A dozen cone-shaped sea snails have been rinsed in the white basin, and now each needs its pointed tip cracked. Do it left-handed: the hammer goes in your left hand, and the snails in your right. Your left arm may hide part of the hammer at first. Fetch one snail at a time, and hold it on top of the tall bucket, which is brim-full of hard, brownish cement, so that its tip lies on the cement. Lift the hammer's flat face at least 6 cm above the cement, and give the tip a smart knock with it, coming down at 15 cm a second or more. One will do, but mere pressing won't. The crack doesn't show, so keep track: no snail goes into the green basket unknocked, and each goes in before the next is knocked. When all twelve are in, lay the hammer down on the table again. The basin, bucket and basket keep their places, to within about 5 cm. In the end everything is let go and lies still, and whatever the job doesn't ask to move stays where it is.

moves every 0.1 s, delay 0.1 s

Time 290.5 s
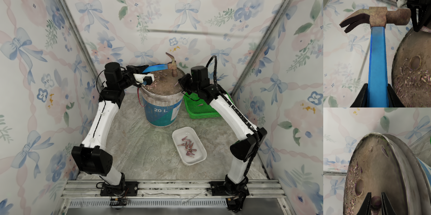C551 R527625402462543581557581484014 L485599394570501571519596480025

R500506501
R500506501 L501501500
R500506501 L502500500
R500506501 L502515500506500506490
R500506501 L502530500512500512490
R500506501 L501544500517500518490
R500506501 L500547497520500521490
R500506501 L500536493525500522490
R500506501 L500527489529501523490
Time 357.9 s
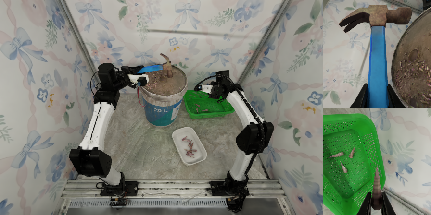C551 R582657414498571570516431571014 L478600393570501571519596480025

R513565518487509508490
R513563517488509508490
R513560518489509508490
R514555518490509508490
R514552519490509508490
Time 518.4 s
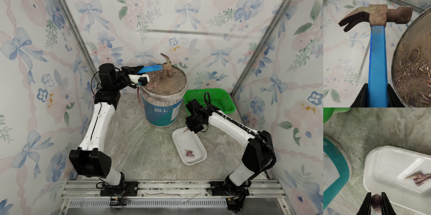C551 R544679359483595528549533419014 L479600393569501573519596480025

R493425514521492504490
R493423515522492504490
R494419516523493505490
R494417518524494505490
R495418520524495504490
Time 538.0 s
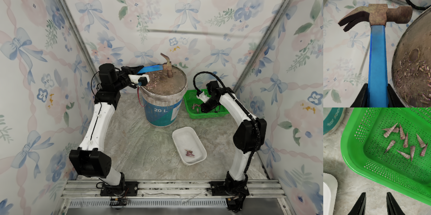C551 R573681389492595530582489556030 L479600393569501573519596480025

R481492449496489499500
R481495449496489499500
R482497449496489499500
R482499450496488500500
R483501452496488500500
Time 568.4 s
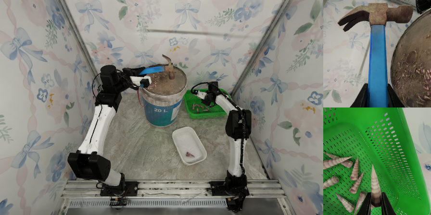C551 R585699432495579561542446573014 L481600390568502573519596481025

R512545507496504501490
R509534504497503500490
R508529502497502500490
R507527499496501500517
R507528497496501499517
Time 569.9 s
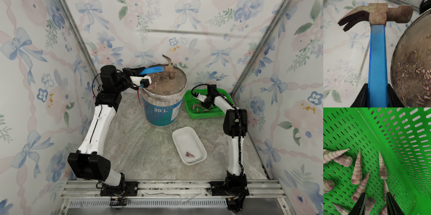C551 R588705431497585552553457573030 L481600390568502573519596481025

R488435455490512509500
R483445449488512509500
R479450440486513510500
R478454439487512509500
R479458441489511508500
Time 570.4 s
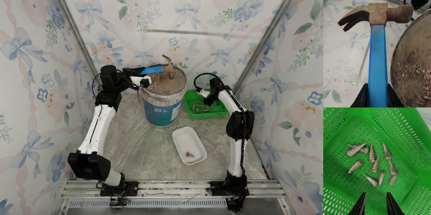C551 R584688416496591542568472567030 L481600390568502573519596481025

R481467442488510507500
R482477442487509506500
R481482442487509506500
R480483442488508505500
R478483443489508505505
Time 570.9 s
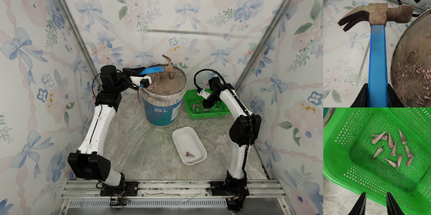C551 R578682398495596529577485562030 L481600390568502573519596481025

R477484444490508505505
R478486444490507504500
R478490444489507503500
R477493446489506503500
R478495446489506503500
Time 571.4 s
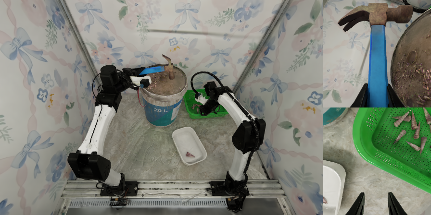C551 R571680382495598519582493557034 L481600390568502573519596481025

R478498446489506502500
R478499447490506501500
R478499448490505501500
R478501449490504500500
R479502450491504499500
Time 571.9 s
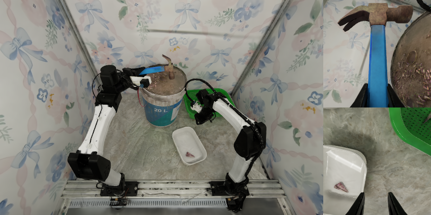C551 R561685364496600506585500552034 L481600390568502573519596481025

R480503450491504499500
R480504451491503498500
R481505452491503498500
R481506453491503497500
R482508453492502496500
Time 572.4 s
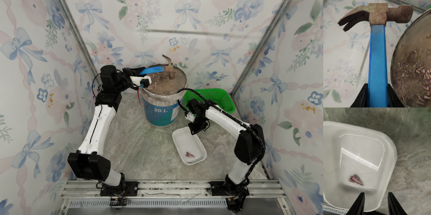C551 R552691349500600495586502551034 L481600390568502573519596481025

R483506457493502496500
R486505462494502496500
R489502469495502497500
R494500478496502498500
R496501481496502498500
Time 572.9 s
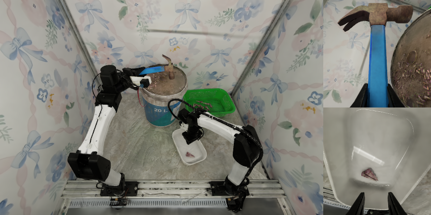C551 R545696338505599489586501550034 L481600390568502573519596481025

R497502482496501498500
R497504481496500497500
R498504481496500497500
R499504483496500497500
R500505484495500497500
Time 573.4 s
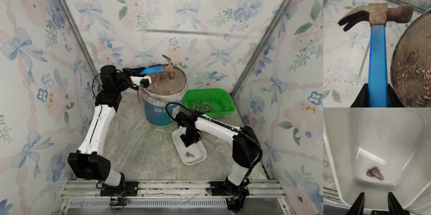C551 R543698334506599489587500549034 L481600390568502573519596481025

R500505484495500497500
R499505484495500496500
R501503485496499497500
R502500487496499497500
R504498489496499498500
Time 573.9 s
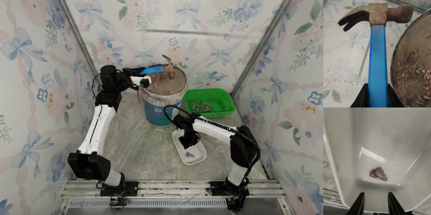C551 R541700332508599487587499549034 L481600390568502573519596481025

R504498490496499498500
R504497490496499498500
R504497490497499498500
R504498490497499498500
R504498492497499498500
R504498494
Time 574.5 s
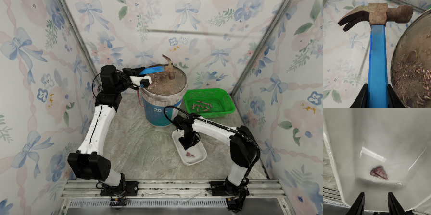C551 R542700331509599486587500549034 L481600390568502573519596481025

R503498496
R501498498
hold
hold
hold
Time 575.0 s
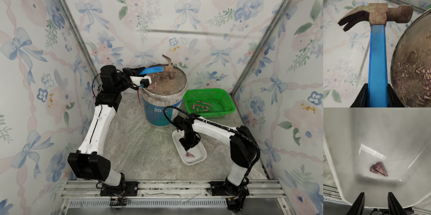C551 R543700329510598483587499549034 L481600390568502573519596481025

hold
R500505501
R501510501
R500523501501501501500
R498531504
R496530506502501502500
R494528508503501502500
R493526508503501502500
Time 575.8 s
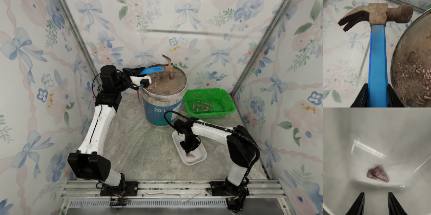C551 R544708328511598482587499549034 L481600390568502573519596481025

R495524507502501502500
R495521507
R495518506
R496516506
R497516505
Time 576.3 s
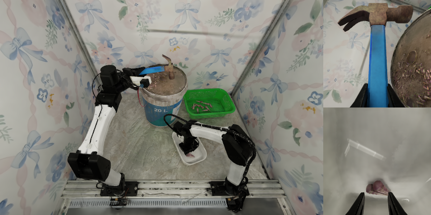C551 R544714328511598483587499549034 L481600390568502573519596481025

R497514504
R498514504
R498513504
R498511504
R499510504
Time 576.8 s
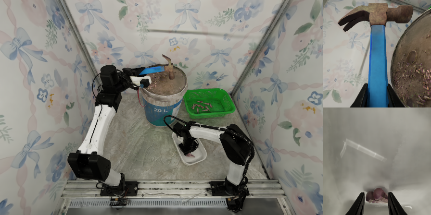C551 R543716329510598484587500549034 L481600390568502573519596481025

R499509503
R500507503
R500507503
R500507503
R500506503
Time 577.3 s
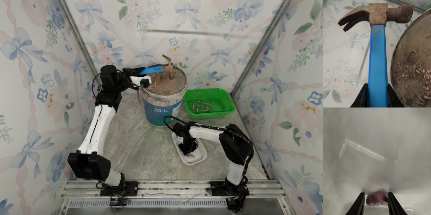C551 R543718329509598484587500549034 L481600390568502573519596481025

R500503503
R500501502
R500501502
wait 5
R499501501501500500466
R499501501501500500466
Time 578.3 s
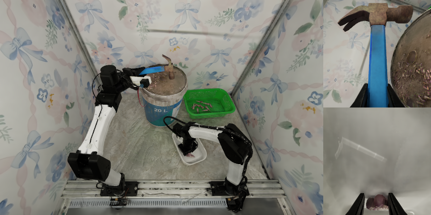C551 R543718329510598484587499549025 L481600390568502573519596481025

R500501500500500500486
R501501499500500500487
R501501499500500500487
R501501499500500500487
R501490499
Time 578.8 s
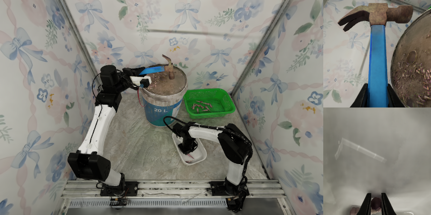C551 R543718329510598484587499549014 L481600390568502573519596481025

R501479499
R500468500
R500458500
R500461500
R501468499
R503477497
R502481498
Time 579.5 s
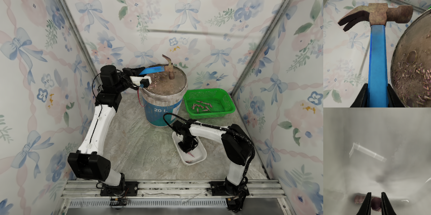C551 R542713330510598484587499549014 L481600390568502573519596481025

R501482499
R500482500
R499484501
R499488501
R500495500
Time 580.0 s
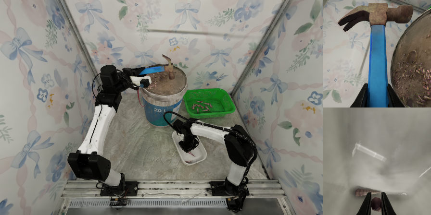C551 R543709330510598484587499549014 L481600390568502573519596481025

hold
hold
hold
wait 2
R501491504500502500490
R502480507500503501490
